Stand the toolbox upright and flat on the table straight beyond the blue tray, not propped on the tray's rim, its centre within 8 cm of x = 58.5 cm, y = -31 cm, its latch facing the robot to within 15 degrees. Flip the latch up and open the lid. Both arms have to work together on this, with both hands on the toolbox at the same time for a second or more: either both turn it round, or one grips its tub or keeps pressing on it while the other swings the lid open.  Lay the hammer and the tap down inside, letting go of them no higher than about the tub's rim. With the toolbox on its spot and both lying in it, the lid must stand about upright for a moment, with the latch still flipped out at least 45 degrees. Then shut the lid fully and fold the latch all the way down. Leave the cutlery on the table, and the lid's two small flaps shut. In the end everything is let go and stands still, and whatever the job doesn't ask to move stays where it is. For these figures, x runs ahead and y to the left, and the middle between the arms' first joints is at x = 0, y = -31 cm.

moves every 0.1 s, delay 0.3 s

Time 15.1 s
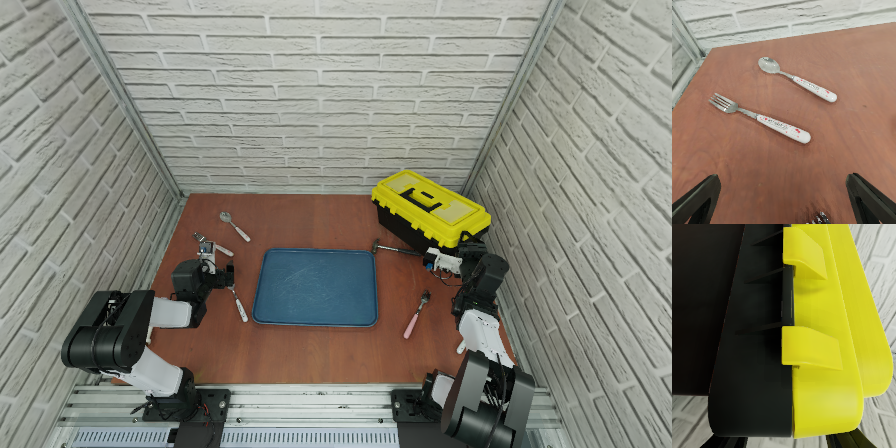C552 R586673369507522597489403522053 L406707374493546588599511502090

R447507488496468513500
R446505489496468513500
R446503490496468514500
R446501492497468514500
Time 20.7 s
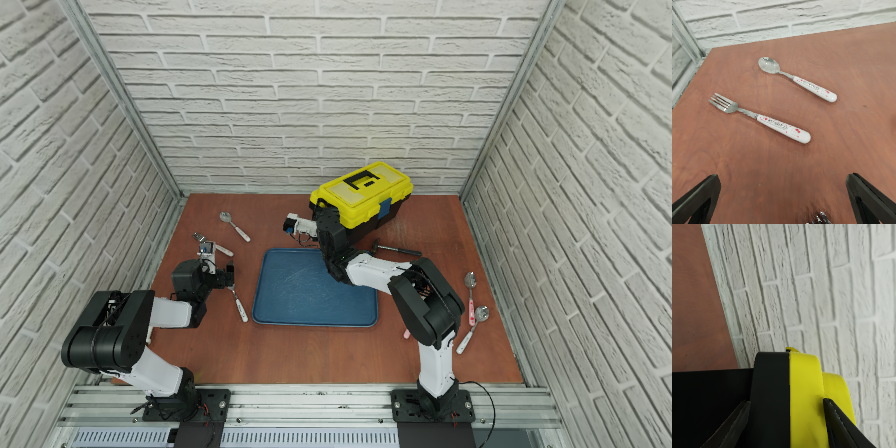C552 R485673404485516597519404519053 L406707374493546588599511502090

R530524537500536490490
R529527536500535488490
R532525526499531489490
R533526524499530489490
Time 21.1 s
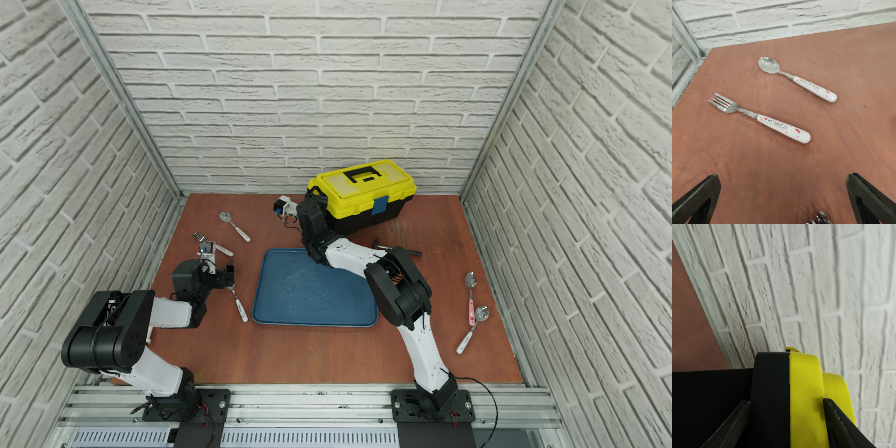C552 R481675418506515599520403513053 L406707374493546588599511502090

R534526524499530489490
R535524519499528490490
R535529510499524488490
R534530502500522488490
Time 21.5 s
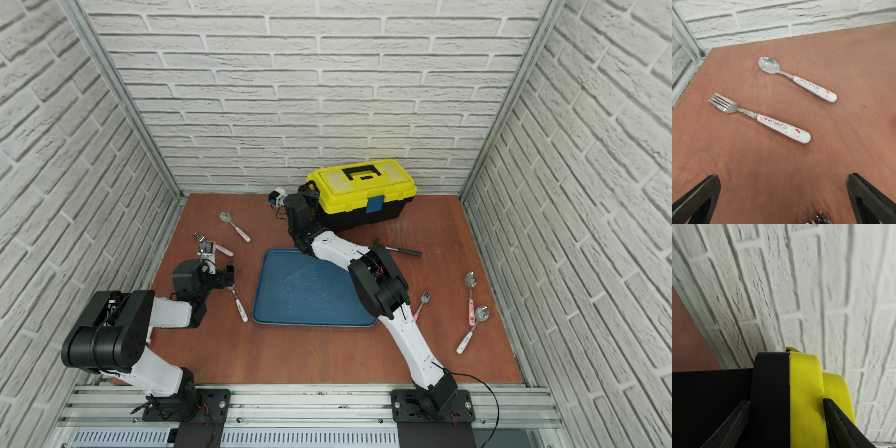C552 R479678426518512598518402509053 L406707374493546588599511502090

R534528501500521489490
R532530500500520488490
R532527498500519489490
R533526498501520491490
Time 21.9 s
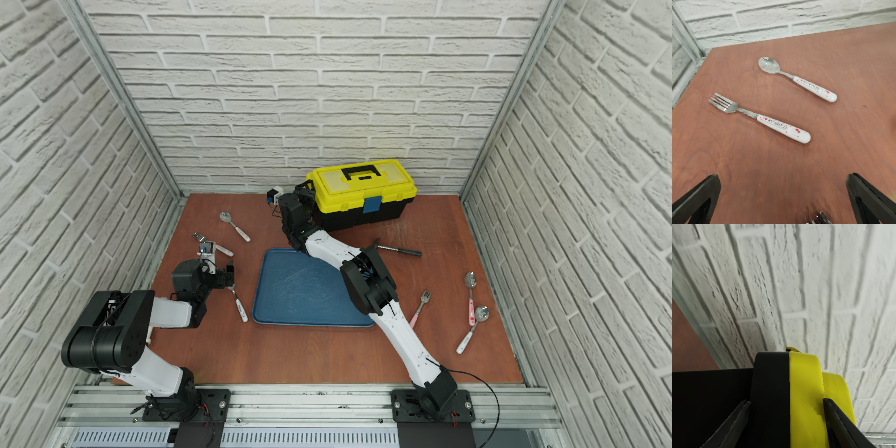C552 R477682429523509597513401506053 L406707374493546588599511502090

R535521499501519492490
R535519499501519493490
R536518499501519494490
R535518499501519494490
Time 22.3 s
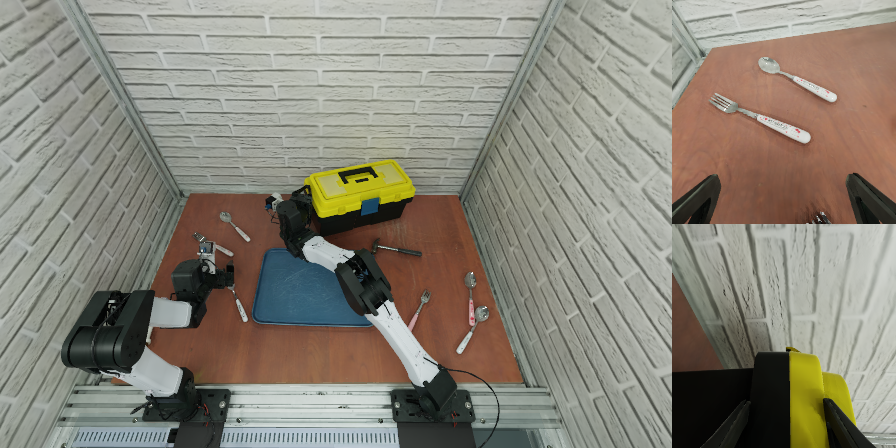C552 R476687428524507597507400506053 L406707374493546588599511502090

R534519498501519493490
R533519498501519493490
R534516498501519494490
R535511498501519496490
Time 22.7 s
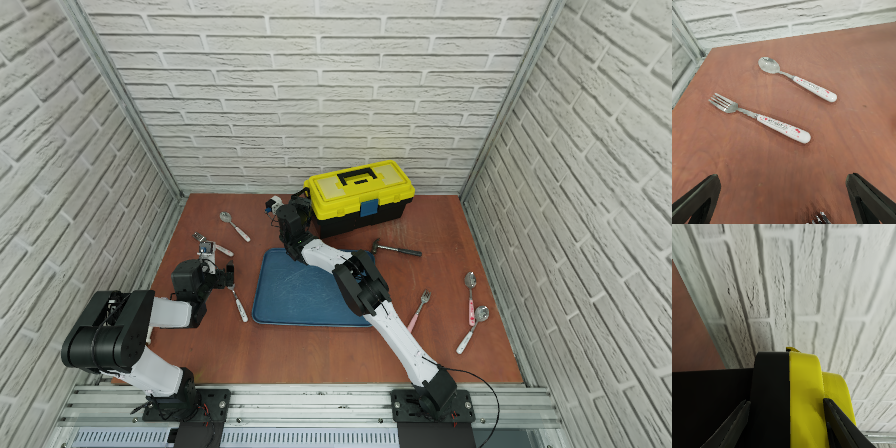C552 R475690428524505597504400504053 L406707374493546588599511502090

R537508499501519497490
R538506499501519498540
R537506499501519498540
R536506499501518498526
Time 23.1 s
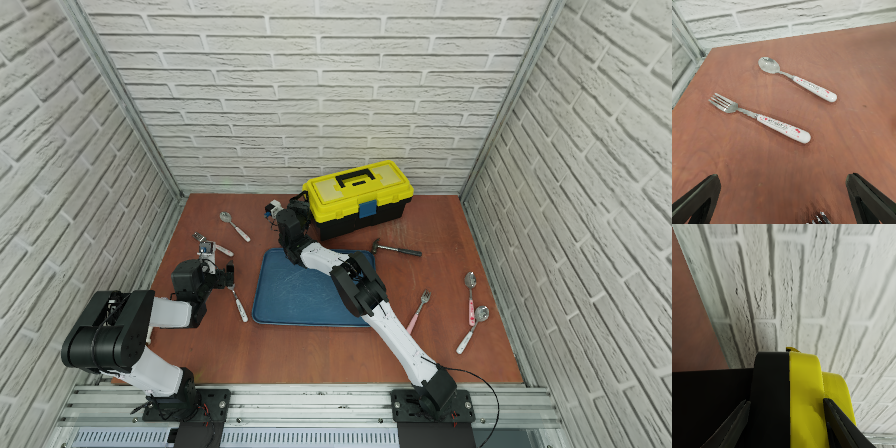C552 R475692428524504597501400504053 L406707374493546588599511502090

R531506500501515498500
R528507500500514497500
R524507500499512497500
R518506499498509497500
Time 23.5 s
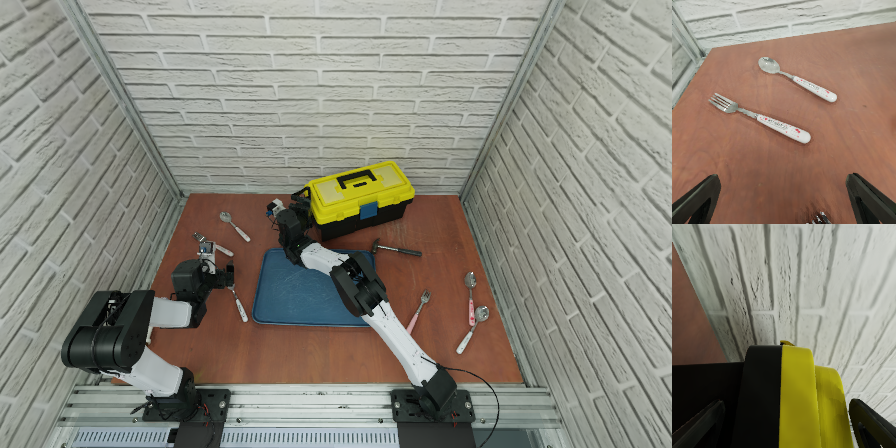C552 R478692428531502595503400501092 L406707374493546588599511502090

R510503498498506498500
R503502498
R497502498
R495501498
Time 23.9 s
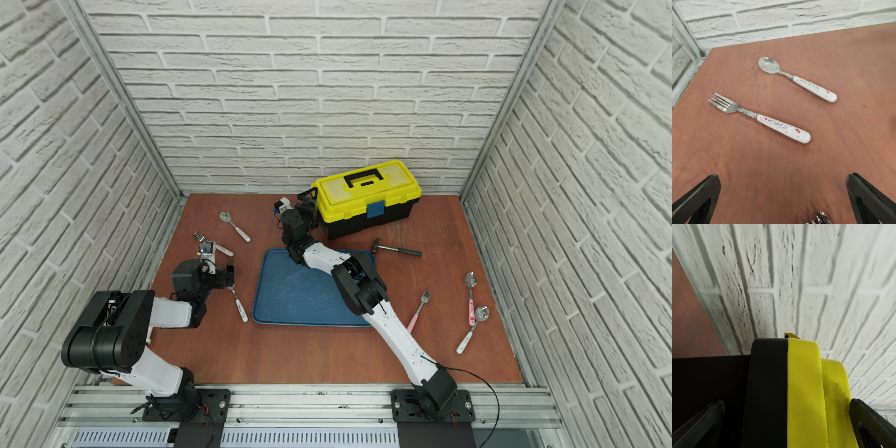C552 R485693428540502592500400502092 L406707374493546588599511502090

R495501499
R495501499
R495501499
R496501499
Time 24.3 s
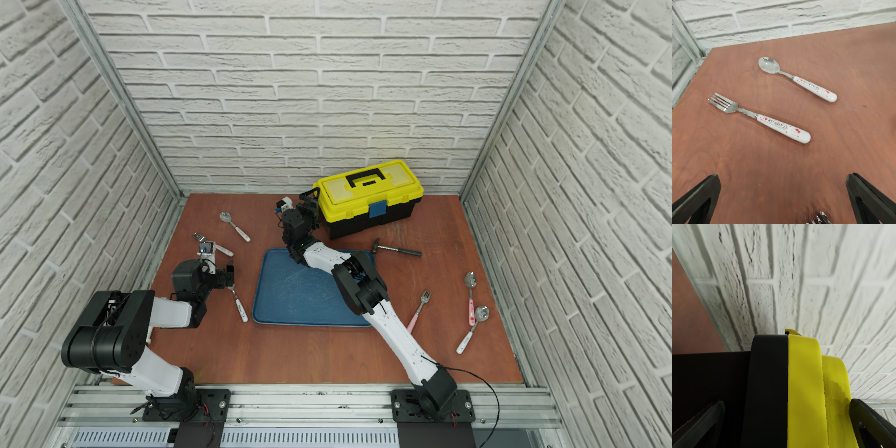C552 R485693428542502591500400502092 L406707374493546588599511502090

R496501499
R496500499
R496500499
R497500500
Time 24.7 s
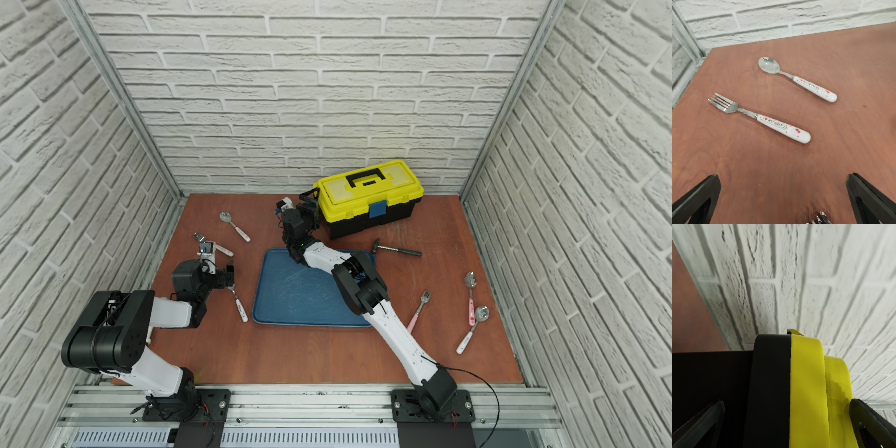C552 R485693428542502591499400503092 L406707374493546588599511502090

hold
R487499495501491501500
R476498489501483501500
R474497477501477501500
R472479466503473503500
R479479457503475503500
R485479454504479504500
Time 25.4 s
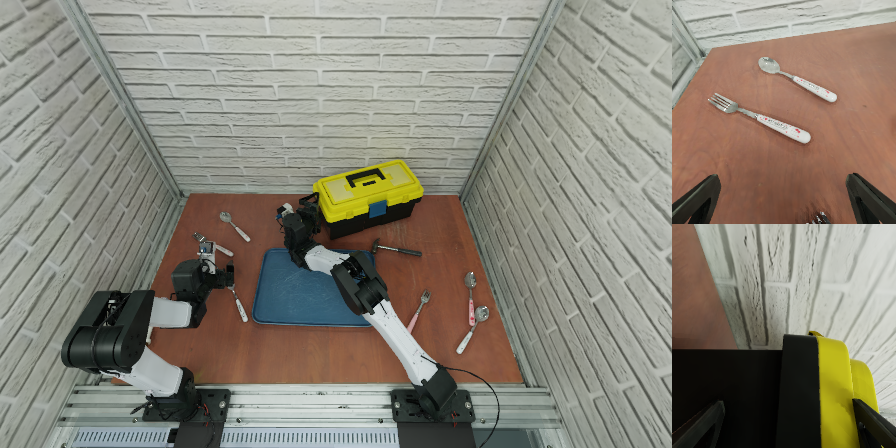C552 R485698426535504594497400506093 L406707374493546588599511502090

R495476455506483506500
R498467471508488508500
R503460473509489510500
R506459470510489510500
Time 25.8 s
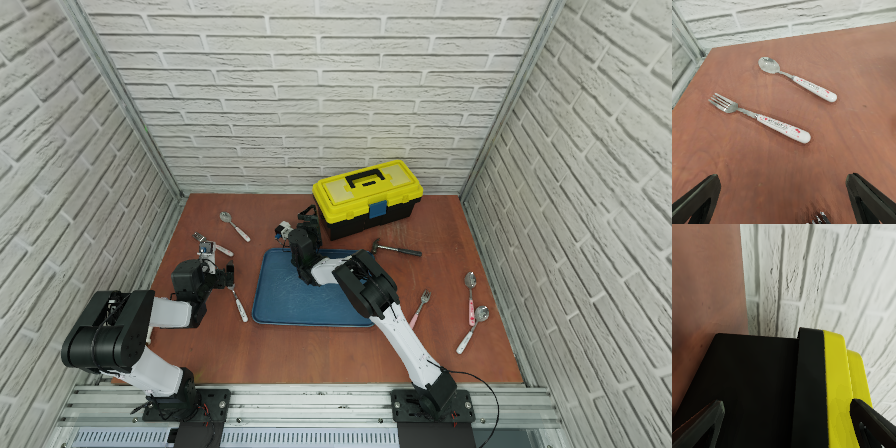C552 R483703411516510598491401511093 L406707374493546588599511502090

R511464461508488509500
R504465472508490509500
R510466479508489509500
R519468484508487509500
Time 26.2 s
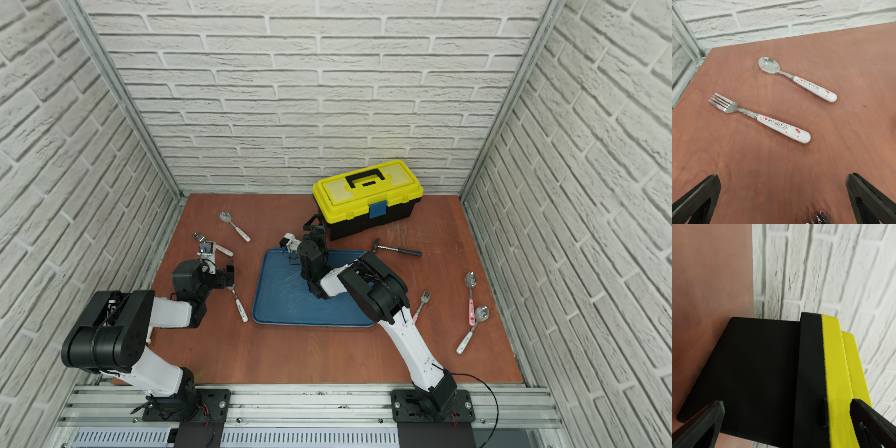C552 R488701402508510599491401510093 L406707374493546588599511502090

R530472483507486507500
R536471495508487508495
R535468505508487508495
R532470509508486508500
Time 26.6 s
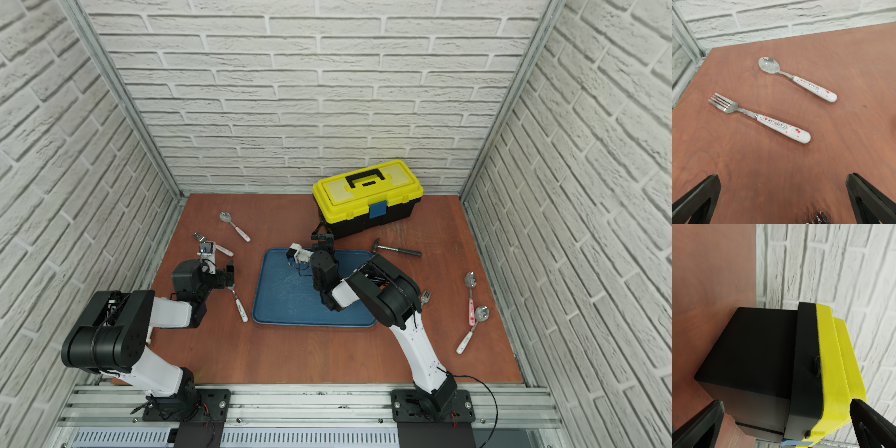C552 R497701395498510599492401510092 L406707374493546588599511502090

R517471505508488507500
R515473505508487506500
R518474506507486505500
R527476508507486505500
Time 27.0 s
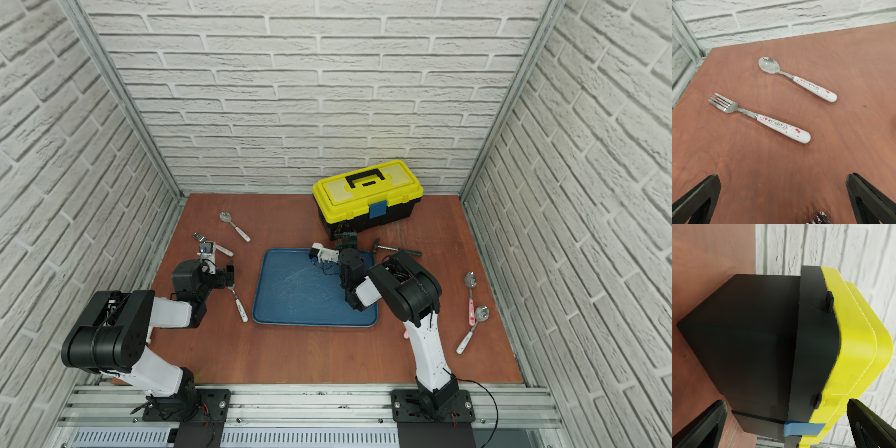C552 R510700399493510599495401509089 L406707374493546588599511502090

R522474506507489505500
R519474505507488504495
R516474504507486504495
R521475505507486504500
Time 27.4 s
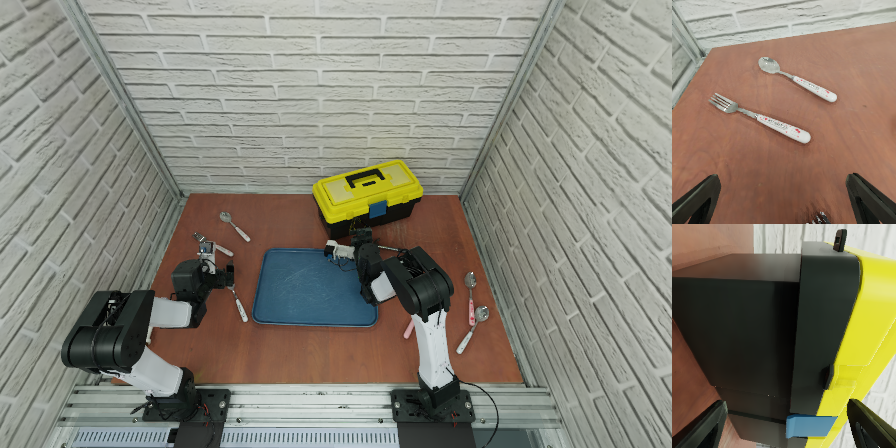C552 R522700404486510599497400509087 L406707374493546588599511502090

R519475504507489503500
R513476502507489503500
R506476501507489502500
R505476502507489502500
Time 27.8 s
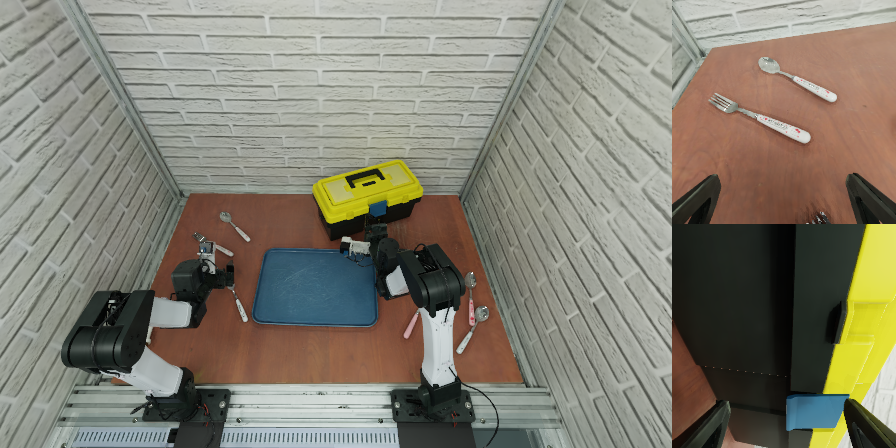C552 R532700408479510597498400509084 L406707374493546588599511502090

R508476503507491502500
R506477503507493502500
R503480502506493501500
R500482501506493501500
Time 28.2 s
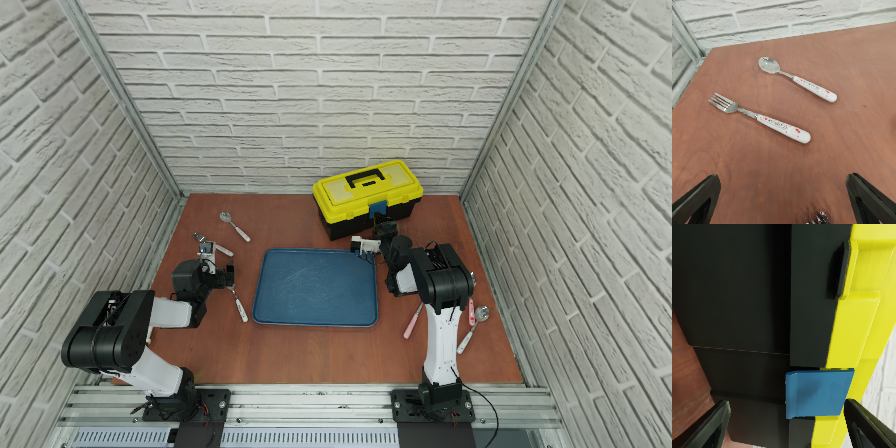C552 R535699409473509596499400508084 L406707374493546588599511502090

R501483501505494501500
R503485502505495501500
R503487502504495501500
R501488501504495501500
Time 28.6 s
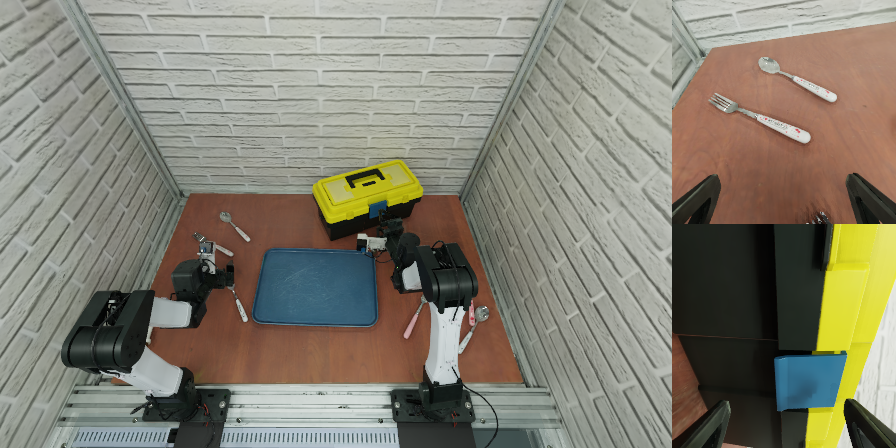C552 R538697410470507595499400507084 L406707374493546588599511502090

R498490499503496501500
R496492498503497501500
R496492498503497501500
R496492498503497500500
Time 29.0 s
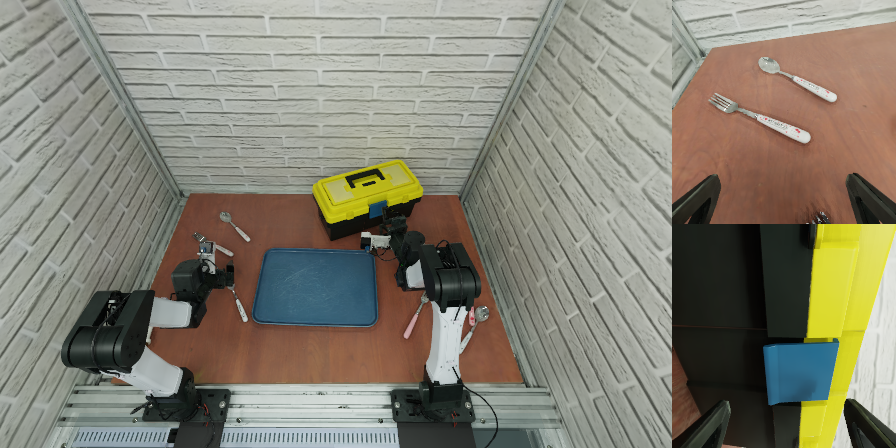C552 R539696411469505595499400505084 L406707374493546588599511502090

R496492498503497500500
R497492499503498500500
R498493499
R499493499
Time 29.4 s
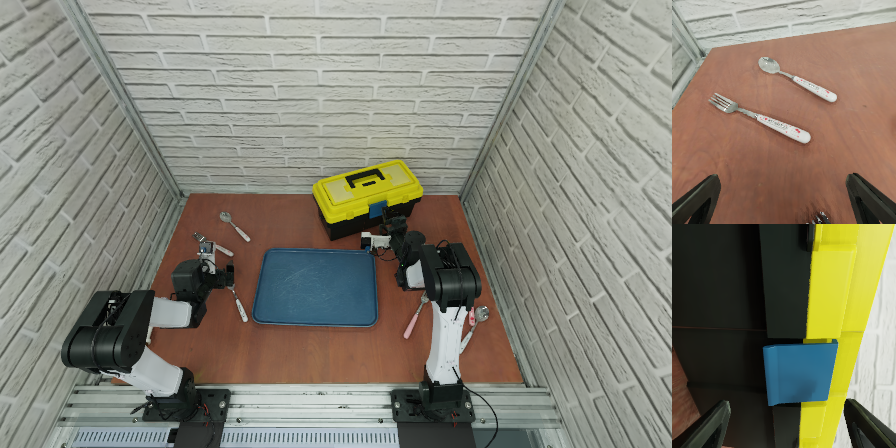C552 R539696411467505594500400505084 L406707374493546588599511502090

R500495500
R500496500
R500497500
R500498500
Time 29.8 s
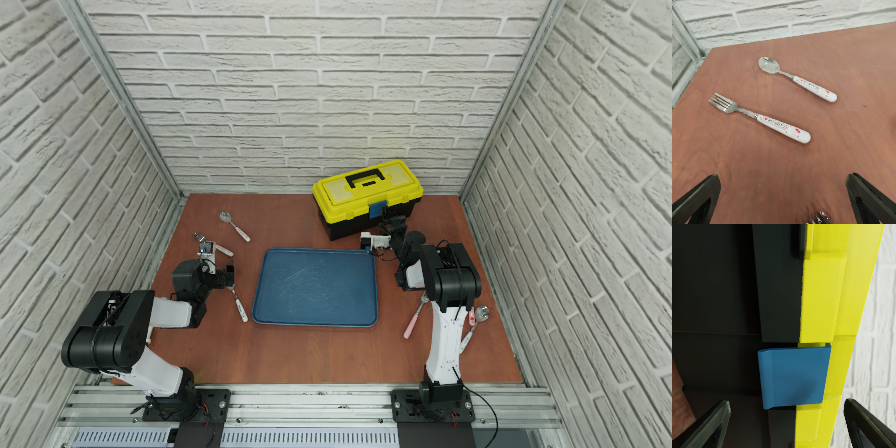C552 R538695410466503594500400503084 L406707374493546588599511502090

hold
R500498500
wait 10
R496498509 L501496503498502494500
R493498518500499500500 L502493507496504488500
R491498527 L504488510495505483495
R488507529497499500500 L505483512495506480495
R489522520493499500500 L509485510493507479491
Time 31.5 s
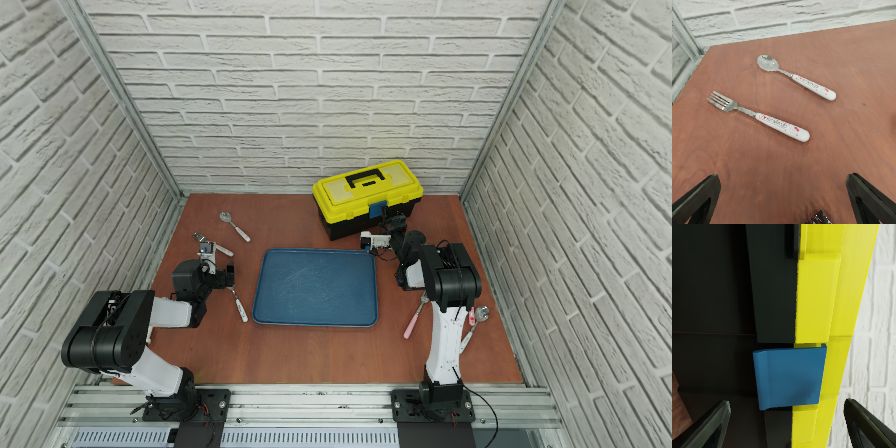C552 R538692413466500594500400500084 L407707374496549587600508500090

R491526511493499500500 L510489507491508478493
R496525506493500499500 L511490506491508477491
R498525505493500499500 L511489505491509477494
R498525504494500499460 L511489505491509477492
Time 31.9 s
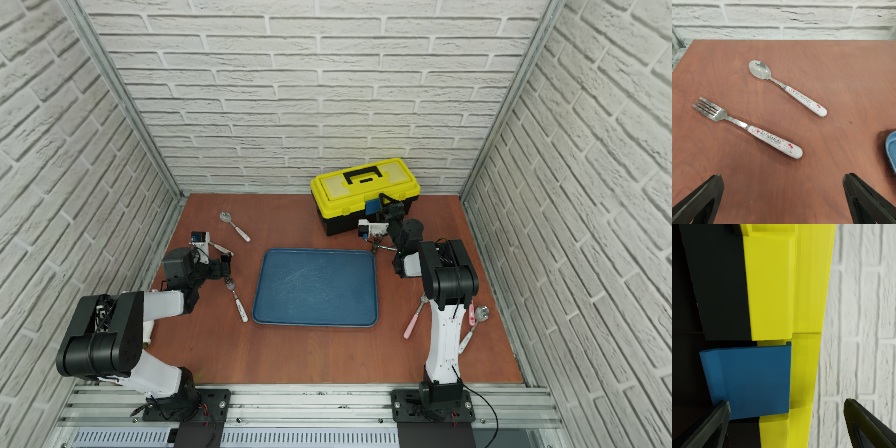C552 R536687419464497593500400497084 L406702379508552585599490496083

R498524504494500499460 L511490506491509477494
R498518503495500500460 L512494505490509477493
R498508502498500500460 L513496505489509476495
R488507498497504500464 L513495505489509476494
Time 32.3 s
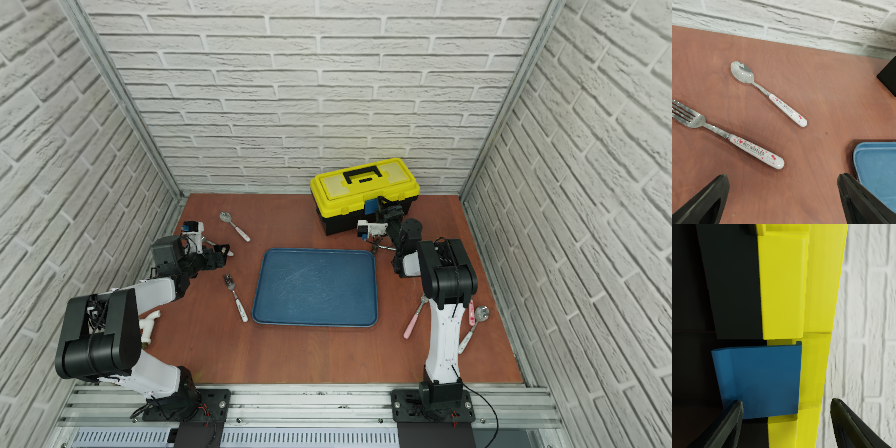C552 R535692419464501593500400501041 L407696383526553581594468491075

R476508495497508500487 L513493506490508476495
R466506493498510500500 L513493506490508476495
R463506492498510500500 L513493506490508476500
R468505492498511500500 L513492506490508477500
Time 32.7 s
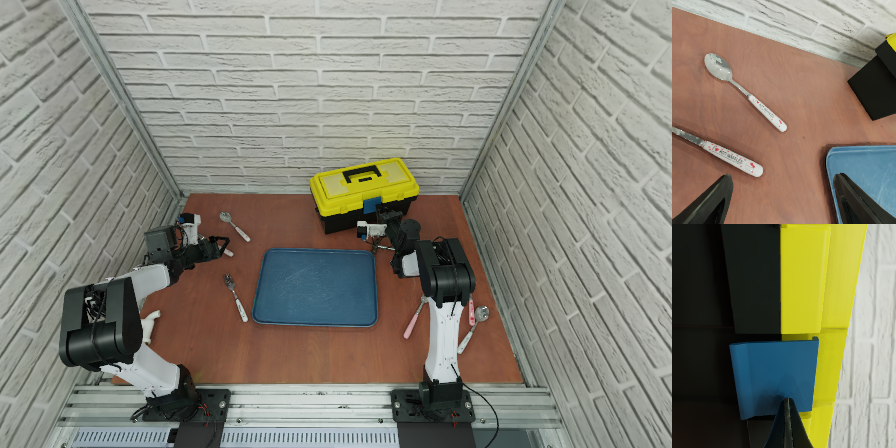C552 R534692420468501595500400501000 L408694386540553575586451489071

R475505494499512500500 L513492506491508477500
R477504495499512500500 L514492507491508476500
R477502495500512500500 L513493507491508476500
R477503494500512500500 L513492508491508476500
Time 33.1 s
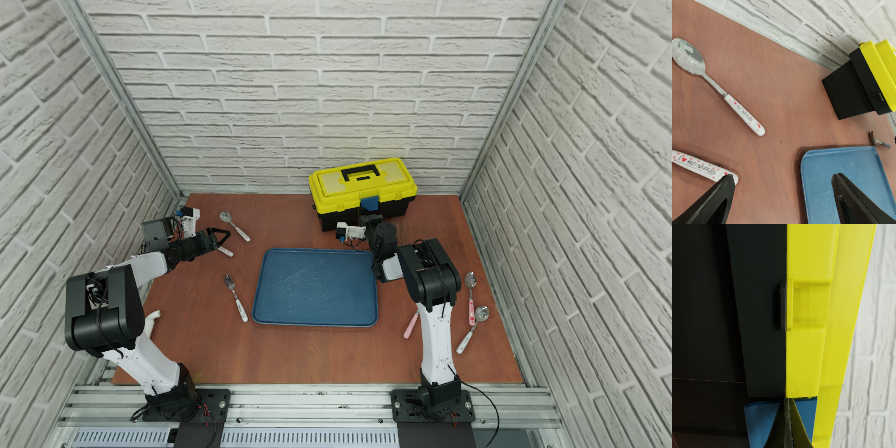C552 R518693417474503596500400503000 L410692390555549568574433489069

R476504492499512500500 L513491508491508476500
R477504490499512499500 L513491509491508476500
R477504488499511499500 L513491509491508476500
R478504487499511499500 L514492509491508476500
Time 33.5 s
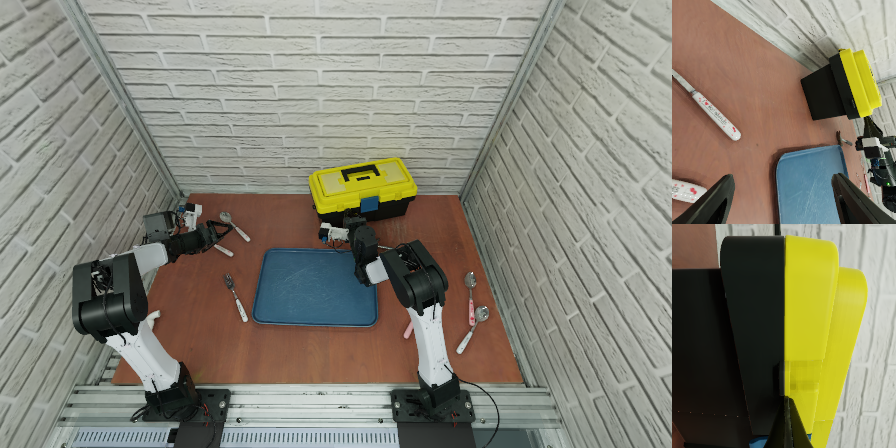C552 R507693415482502598500400502000 L413690394568541561558419490069

R479504486499510499500 L514491510492509476500
R480505484499510500500 L515490511493509477500
R480504483500510500500 L514489512494509477500
R482504482500509500500 L515488510494509478504
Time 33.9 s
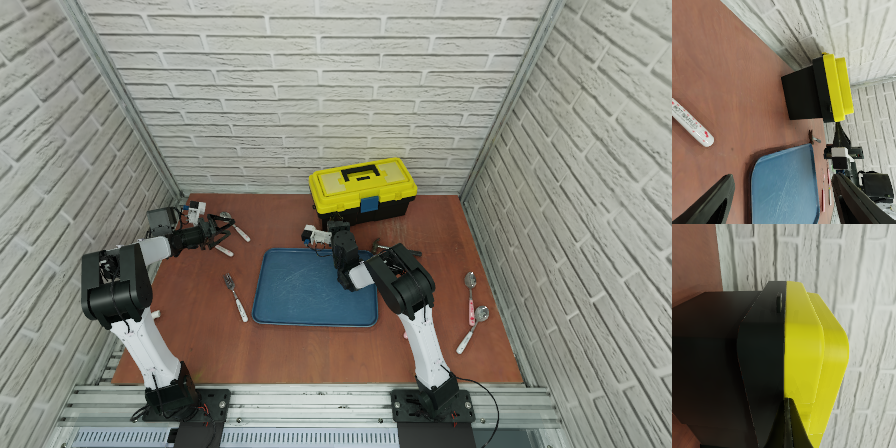C552 R496692409490502600499400502000 L415690399579529553536407497069

R485504484500508499500 L515487509495509480500
R490503486499507499500 L513487508497508483500
R497503492500506499500 L509487505499506488500
R498503494500505500500 L507488504500506490500
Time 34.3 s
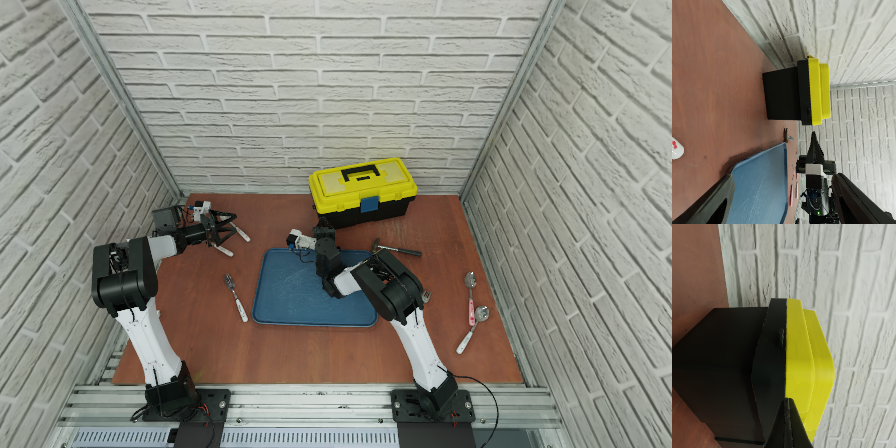C552 R487693403496502600499400502000 L418690403586516548517401502070

R497504494500504500500 L507490503500505492500
R495503493500503500500 L507494503499505492500
R493502492 L507496503498505493500
R494502493500502500500 L507496503499505494500
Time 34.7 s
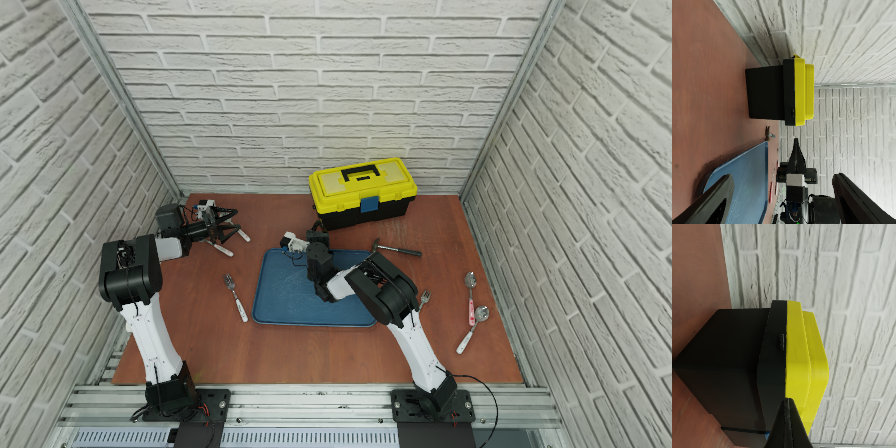C552 R486693401501502600499400502000 L419688405589508546507400503070

R494503493 L506495503499505494500
R495503493499502500500 L506495503499505494500
R497504495 L506496502500504496500
R498503497 L505497500500503498500
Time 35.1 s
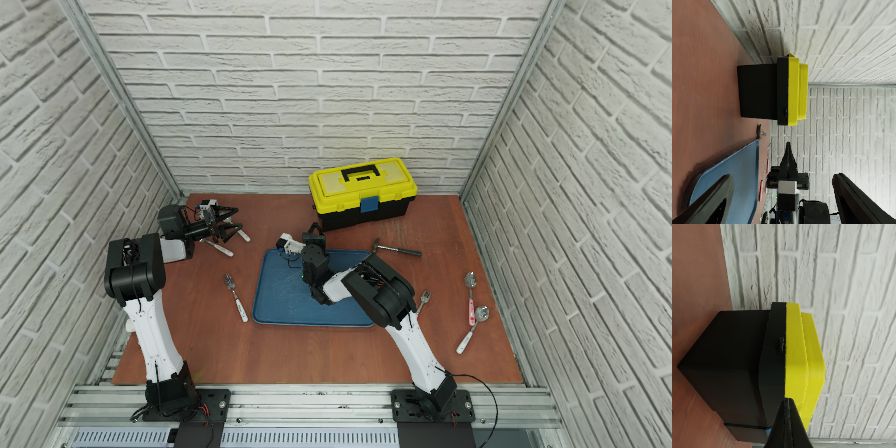C552 R484692400502502600499400502000 L420687406590504544502400505070

R500502499 L504496499501503499500
R500502499 L503497499
R500502499 L503498500
R500502499 L503499500
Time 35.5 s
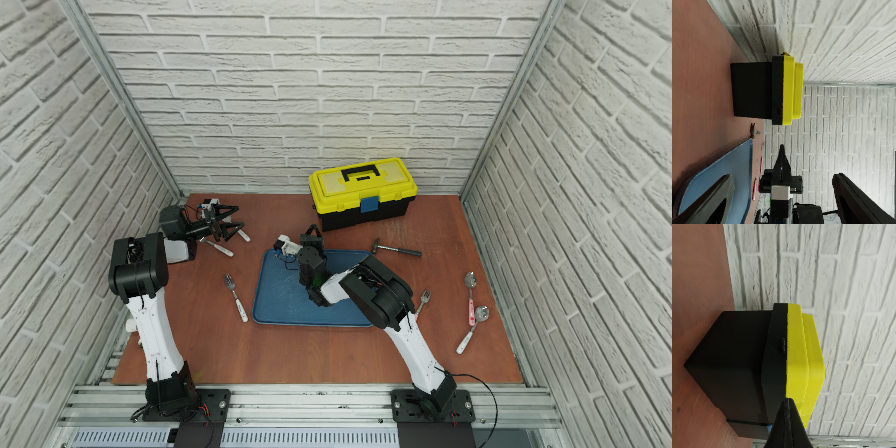C552 R483693398504503600499400503000 L420687407590501543499400506070

R500502499 L503501500
R500502499 L502503500
R500502499 L501503500
hold
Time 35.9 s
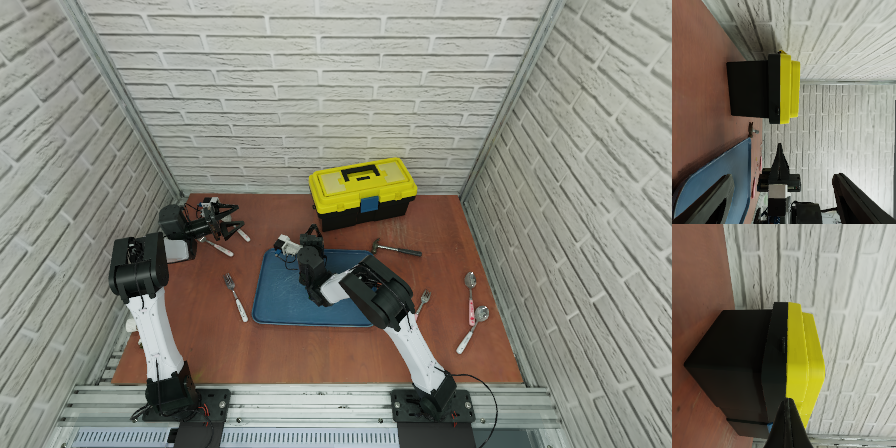C552 R483693398504503600499400503000 L421686407591501541499400505070

hold
hold
hold
hold
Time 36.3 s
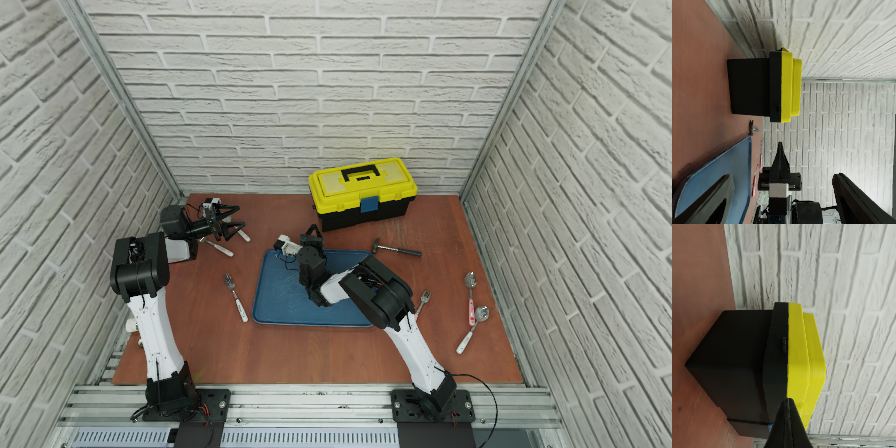C552 R483693398504503600499400503000 L421687407591501540498400505070

R514500505501498500516
R528501509501496500516
R537500513501494500512
R544491518502493501516
R541479518504491503516
R534471514505490504509
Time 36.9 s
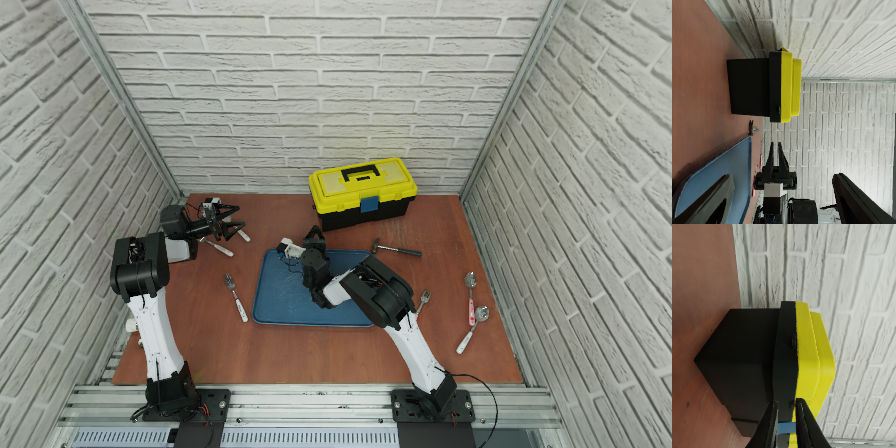C552 R489699399502506600496400506016 L421686407591501540498400505070

R532468514506488505516
R532470514506488505516
R532475513506488504509
R533477513505488503516
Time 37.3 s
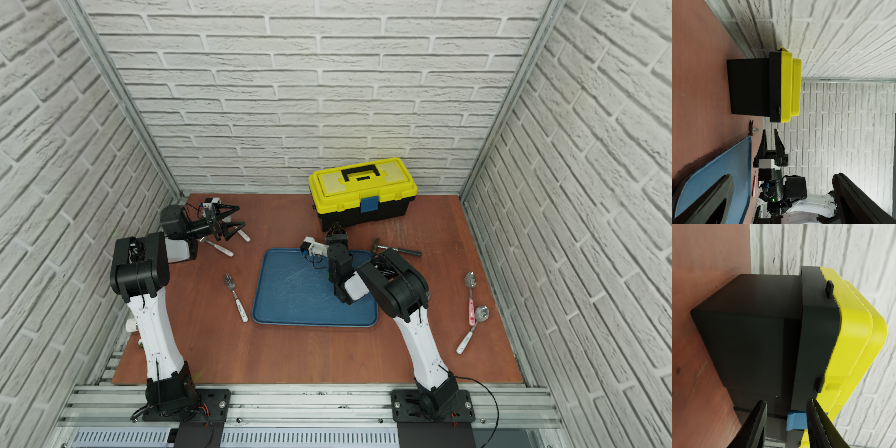C552 R505700405496508600496400508042 L421686407591501540498400505070

R531476511505488503516
R529474510505488503509
R518473506506490503500
R513475505506491503516
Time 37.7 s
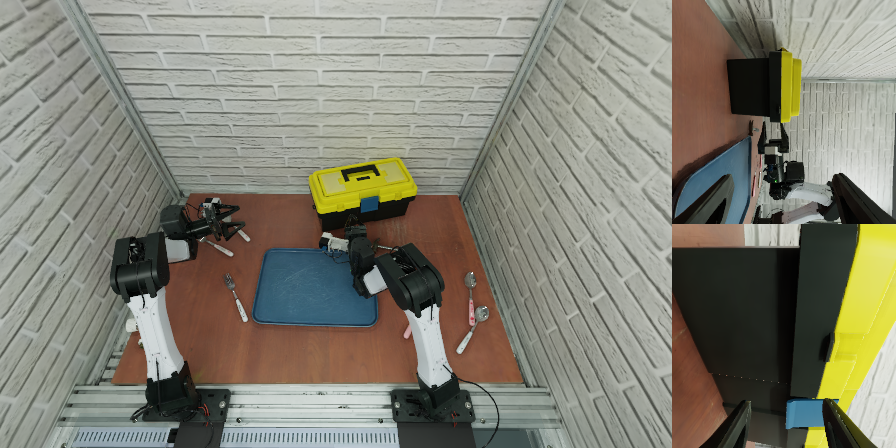C552 R518700410489509599497400508062 L421687407591501540498400505070

R512477504505492502516
R512478503505492502508
R515479503505494501500
R514479503505495501500
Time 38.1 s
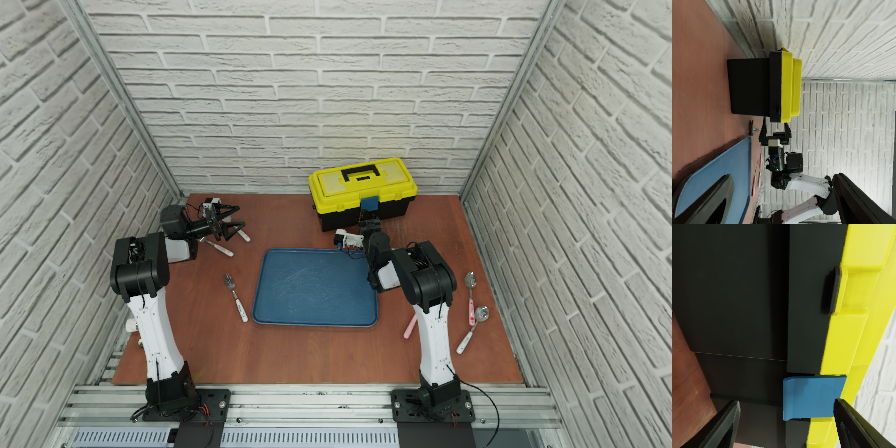C552 R523699413483507598498400507078 L421687407591501540498400505070

R510479502505495501500
R508479502505496501500
R509479502505496501500
R510479502505497501500
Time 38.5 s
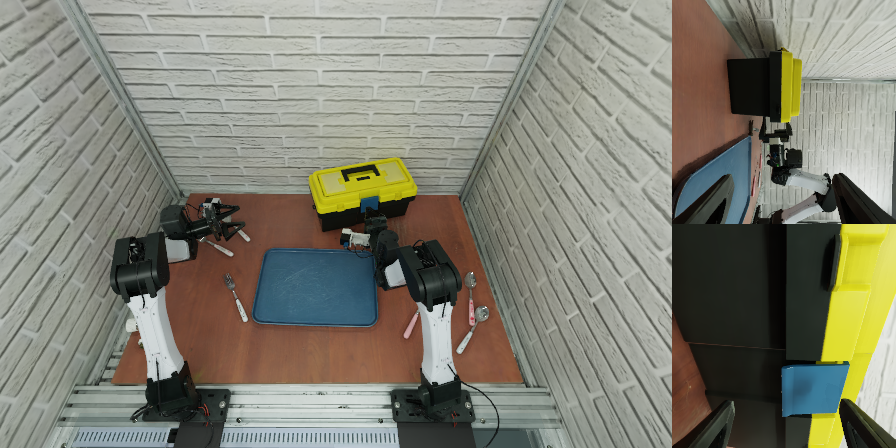C552 R528699414479507597499400507078 L421687407591501540498400505070

R509479503505497501500
R507479502505498501500
R504479501505498501500
R502479501505499501500
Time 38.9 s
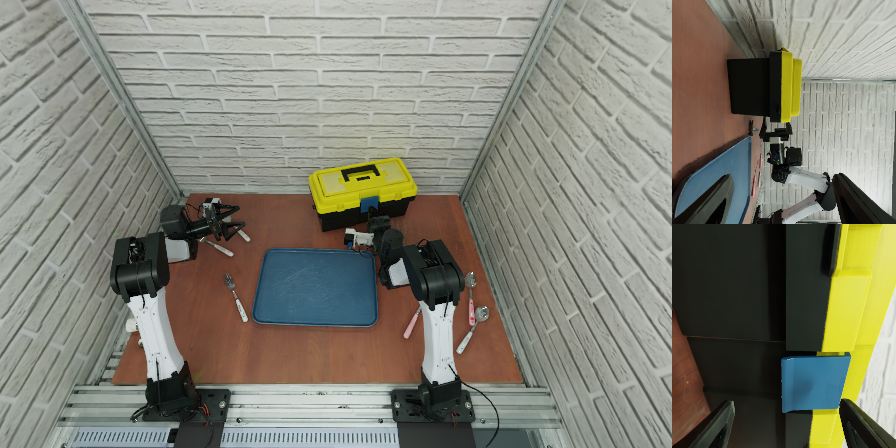C552 R530699415477507597499400507078 L421687407591501540498400505070

R503479501505499501500
R503479501505499501500
R503479501505499501500
R503480501504500501500
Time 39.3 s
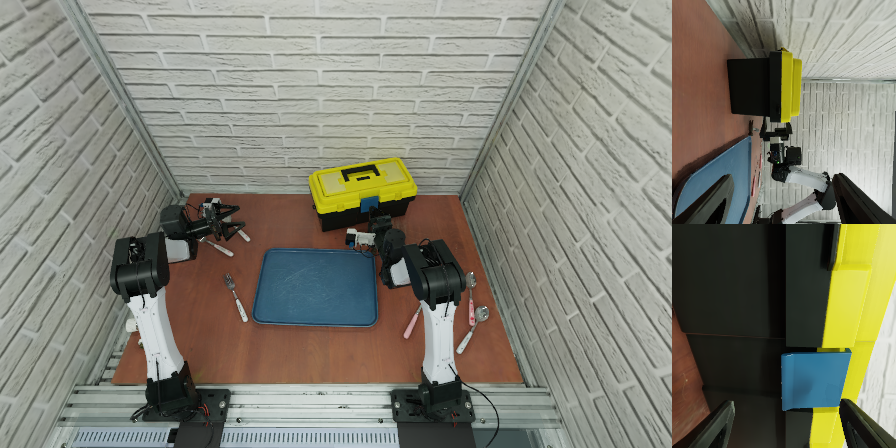C552 R530699415476507597499400507078 L421687407591501540498400505070

R503483501504500501500
R501489501
R501497501
R500502501
